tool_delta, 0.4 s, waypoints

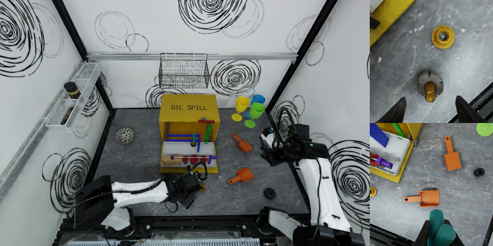R 372 670 367, -17 89 43, 93 0 36, 21. L 17 839 249, 24 94 24, 72 0 -70, 65. Camera 901, 1 77 64, 100 -1 0

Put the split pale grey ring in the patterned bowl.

R500500500500500500488 L500502531498502499501
